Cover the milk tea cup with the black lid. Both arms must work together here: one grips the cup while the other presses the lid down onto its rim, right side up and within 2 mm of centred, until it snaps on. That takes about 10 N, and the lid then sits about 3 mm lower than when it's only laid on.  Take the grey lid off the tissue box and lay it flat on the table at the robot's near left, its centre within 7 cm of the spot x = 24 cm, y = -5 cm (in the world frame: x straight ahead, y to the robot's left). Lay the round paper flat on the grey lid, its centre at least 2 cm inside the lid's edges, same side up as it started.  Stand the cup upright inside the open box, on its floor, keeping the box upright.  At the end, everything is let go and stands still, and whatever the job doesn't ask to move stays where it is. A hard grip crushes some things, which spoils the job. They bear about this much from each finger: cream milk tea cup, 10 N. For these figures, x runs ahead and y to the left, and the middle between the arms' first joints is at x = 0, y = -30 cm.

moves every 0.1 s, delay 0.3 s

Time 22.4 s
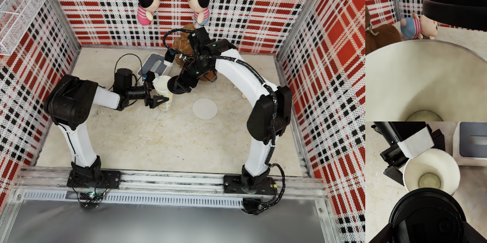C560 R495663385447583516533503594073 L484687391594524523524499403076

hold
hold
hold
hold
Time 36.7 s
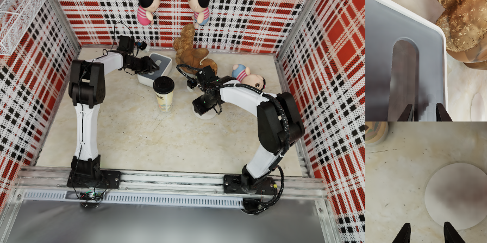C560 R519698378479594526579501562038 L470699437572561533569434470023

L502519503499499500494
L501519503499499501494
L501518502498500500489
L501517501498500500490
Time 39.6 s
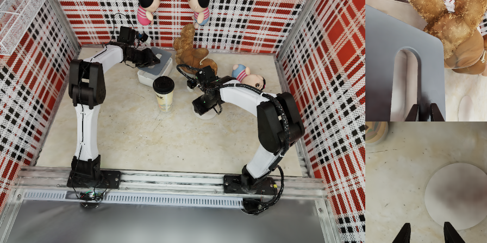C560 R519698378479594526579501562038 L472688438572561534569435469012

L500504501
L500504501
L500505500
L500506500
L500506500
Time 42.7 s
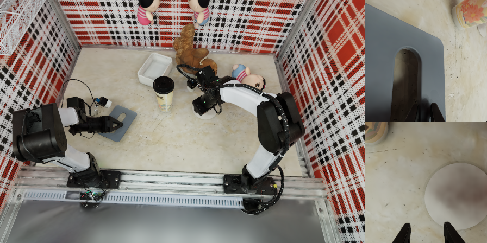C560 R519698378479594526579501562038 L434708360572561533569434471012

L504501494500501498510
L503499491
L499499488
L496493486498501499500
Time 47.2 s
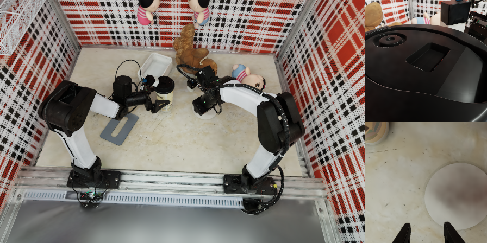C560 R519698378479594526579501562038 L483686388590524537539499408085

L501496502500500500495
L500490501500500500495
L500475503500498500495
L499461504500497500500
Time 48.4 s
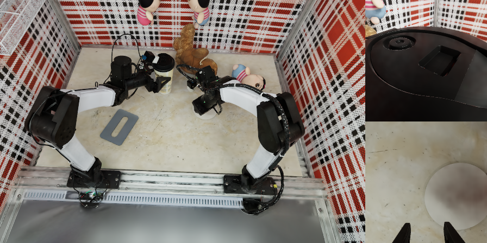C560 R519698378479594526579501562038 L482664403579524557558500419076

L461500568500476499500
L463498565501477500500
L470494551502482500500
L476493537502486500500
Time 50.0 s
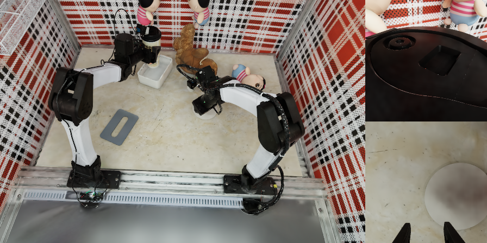C560 R519698378479594526579501562038 L467664440547527584587499451076

L501496499
L501498499
L501498499
hold
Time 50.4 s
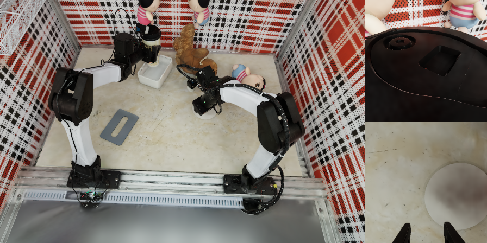C560 R519698378479594526579501562038 L467663441547525585587500452076

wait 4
R499505501 L500505499
R498510502 L500510499
R496523505 L500525499
R494534508 L500542499
R495538507 L500559498497500501500
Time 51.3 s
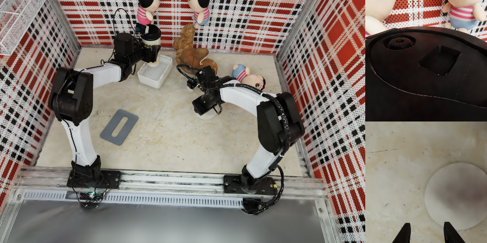C560 R519698378479594526579501562038 L467662441547524585587500452076

R495534507 L500569499495500501500
R495523507 L500563499496500501500
R496515506503500502500 L500549499
R497510504 L500533499
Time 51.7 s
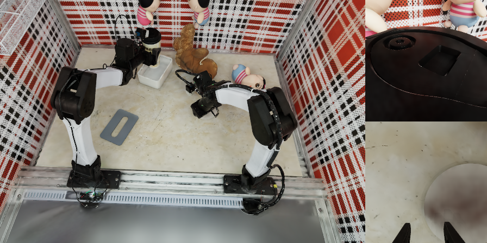C560 R519708379481595523579501562038 L467669441547522585587500452076

R498509502 L500525499
R499507501 L500523498
R500506499 L499525497
R500505498500500500494 L499527496496500501500
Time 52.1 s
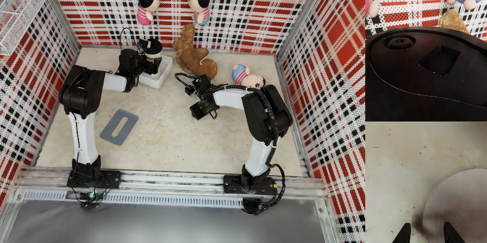C560 R518713380480595525579501562038 L467680441547523585587500452076

R501505498500500500494 L499527496495500501500
R501505498500500500488 L499526496495500502515
R501505498500500500488 L499526496495500502515
R501504498500500499488 L499528496494500502509
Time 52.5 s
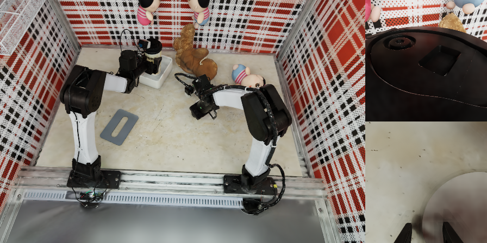C560 R517713381479594526579501562034 L467680441547520586587501452076

R500502499500500500488 L499531495492500502500
R500502499500500499489 L498530493492500502500
R501502498499500499492 L497524491493500502500
R501498498499500499494 L493512483495500502500
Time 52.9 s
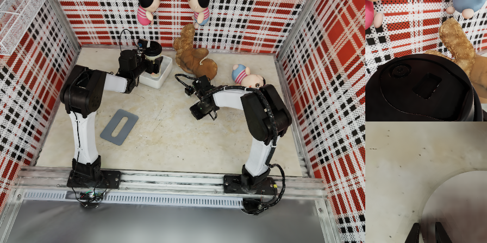C560 R518714381479594526579500562017 L467679442547518586588501452091

R501493498499500499495 L489502477497500501500
R501478498499500499495 L484494468
R501463498499500499495 L481479466
R500439500500500500504 L483471473505500499500
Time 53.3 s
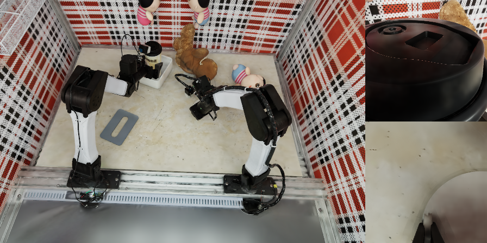C560 R517714381479594526579500562008 L466688438547525585588500452091

R498420502 L488473480506501499500
R498424502503500501500 L495479490505502499500
R501439497 L498486494503502499500
R505467491 L500487498503502500500
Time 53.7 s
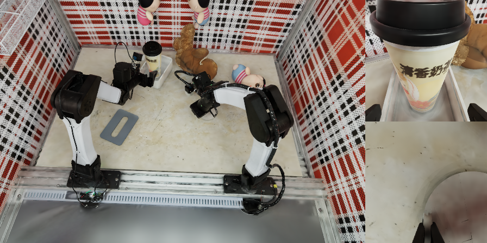C560 R518706380480595524579501562008 L460688428545528585589499454091

R505483490497500498500 L500487498503502500500
R503487493 L500487498503502500500
R500485497 L500488498503502500500
R498484500503500502500 L500489498
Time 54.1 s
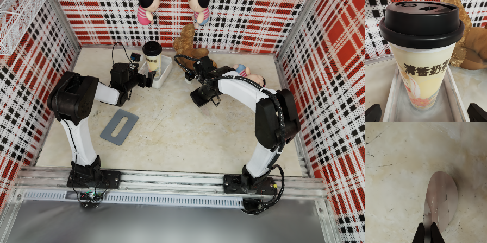C560 R517691382479595525579501562008 L459687426545527585588499453091

R498484502503500502500 L500492499
R497484502503500502500 L500496499
R497487502503500502500
R498493501
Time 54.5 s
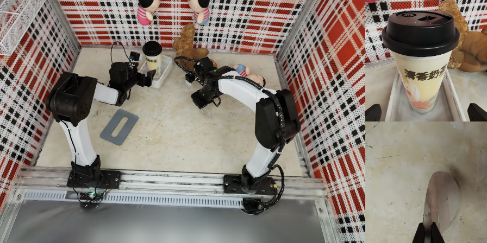C560 R518691380481596522579501562008 L459684426546525585588500452091

hold
hold
hold
hold
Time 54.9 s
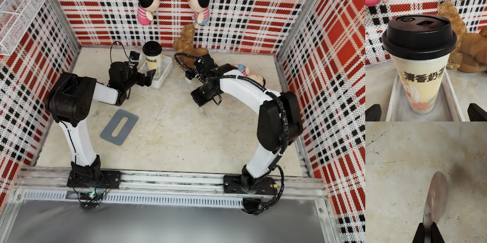C560 R517687380479594526578501562008 L459683426547524585588500452091

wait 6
R494496500 L490499497498497500500
R486491499 L480497495496495501500
R466485499502497501500 L456492488492489503500
R450484499503495502500 L438489483489484504500
R437492498503493503500 L424490477485481505500
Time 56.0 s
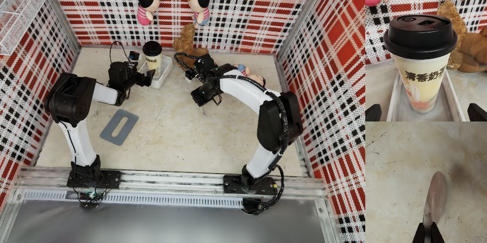C560 R517687380479594526579501562008 L458683425546525585588500452091

R432499498504492504500 L418495475482479505500
R430503499505491505500 L419504473479480504500
R427502502506491507500 L423510472476480503500
R424499504507491508500 L442513477479485502500
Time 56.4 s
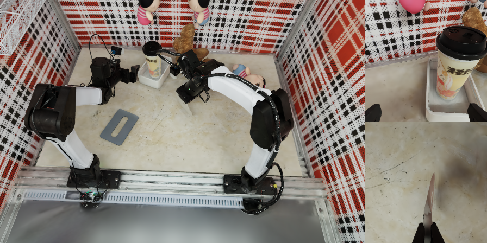C560 R499681380473592528573501568008 L438673421532529590594500467091

R422497506508490510500 L459508484483489501500
R422497505508490510500 L480507491489495501500
R422498504508490510500 L492506496492498501500
R424500502507490510500 L498503500496499501500
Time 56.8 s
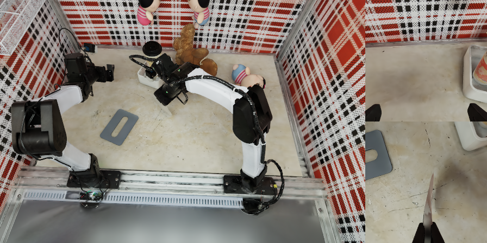C560 R476682379465589528564501577008 L413671414511545589599499488091

R427502500506489509500 L498498502
R440511492504491506500 L498495504
R452520486503493504500 L498495504
R466531475501496501500 L498495504
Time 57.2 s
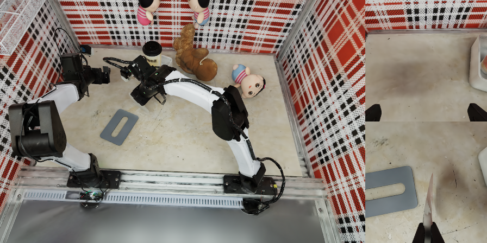C560 R451681380453583530555501583008 L410674412509552585600498490091

R472537471500498499500 L499498503
R475541470
R479547471499501498500 L501503501
R482549473 L501503500
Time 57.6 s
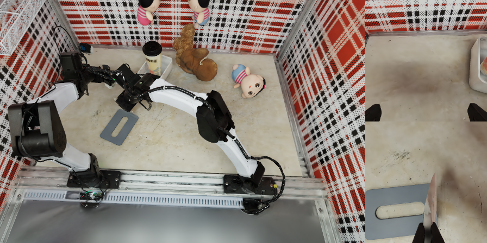C560 R437686374449581528549500587008 L410672413509551586600499490091

R482547476 L501503500
R483544477 L501503500
R483541478 L501503500
R485536481 L500503500
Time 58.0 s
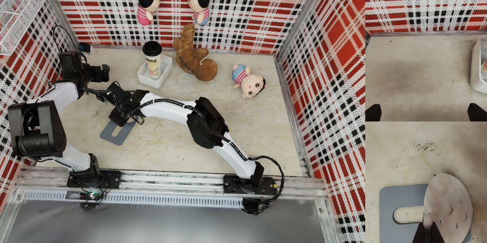C560 R430697363450582526547501588008 L409672413508551586600499491091

R487531485 L500503500
R491524492 L500503500
R495520496 L501502500
R498516500501502500520
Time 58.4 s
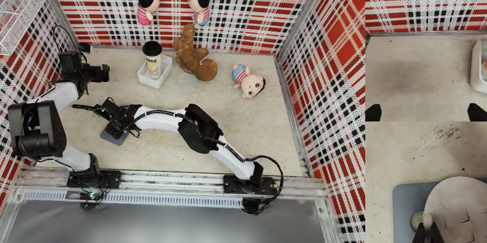C560 R425707354450583526547501588008 L409672413508551586600499491091

R500515501501502499520
R500516501501501499513
R501516501
R501512500
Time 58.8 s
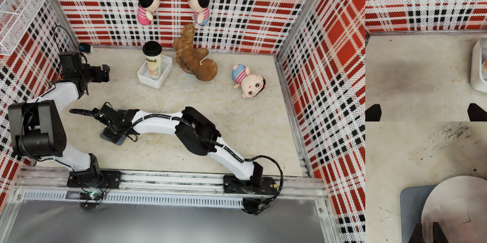C560 R423708352449582527548501588021 L409673413508552585600499491091

R501507500
R509492496500500498506
R516477492500500498506
R532460483500500498515
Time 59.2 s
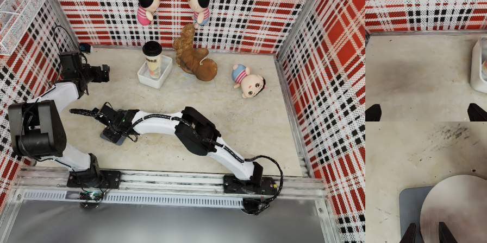C560 R423709353449581528549501587027 L409673413508552585600499491091

R542439478501500501512
R537434480502500504512
R526442485502501505506
R514468493502501503500
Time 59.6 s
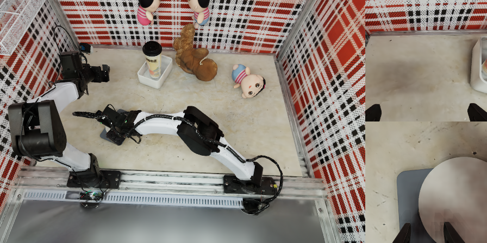C560 R430708349454585526549500587041 L409673413508552585600499491091

R511493497
R509503499500501497500
R506501500
R504498500
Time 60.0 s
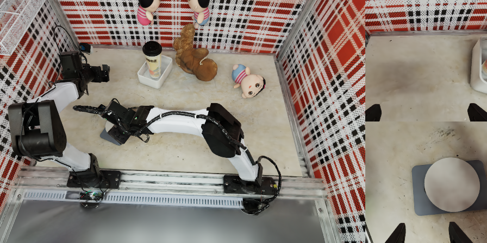C560 R436690344448581528548501588049 L409673413508551585600499491091

R503497501
R503497500
R502497500
R502497500
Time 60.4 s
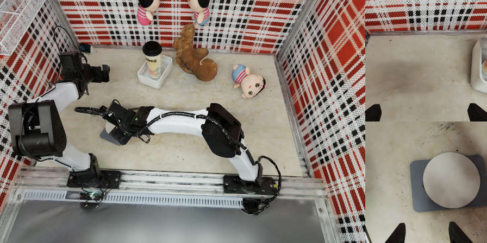C560 R437692344450582528549500587049 L409673413508551585600499491091

R501496500
R500495500
R499494500
R499495500
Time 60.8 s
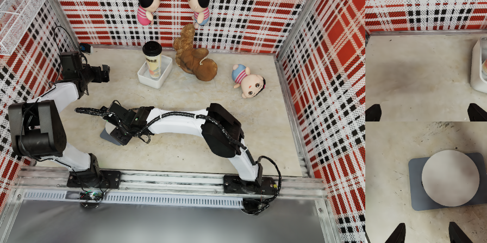C560 R438692344451583528549500587049 L409673413508551585600499491091

R499497500
hold
hold
hold
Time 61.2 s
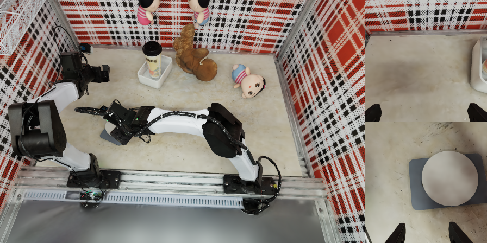C560 R438691344451582528549500587049 L409673413508551585600499491091

hold
hold
hold
hold
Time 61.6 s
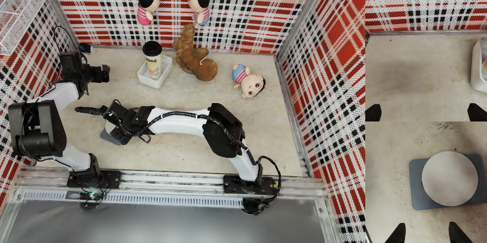C560 R438691344451582528549500587049 L409673413508551585600499491091

hold
hold
hold
hold
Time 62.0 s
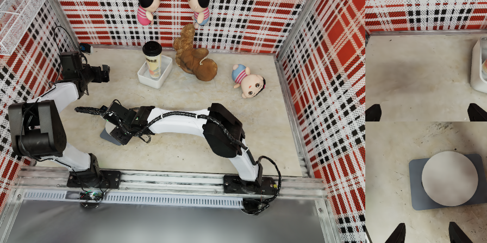C560 R438691344451582528549500587049 L409673413508551585600499491091

hold
hold
hold
hold
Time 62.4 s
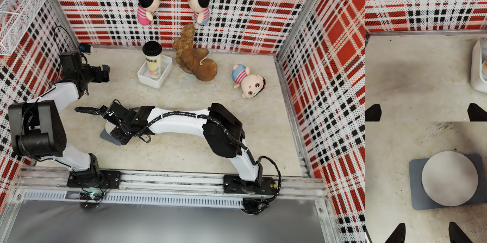C560 R438691344451582528549500587049 L409673413508551585600499491091

done
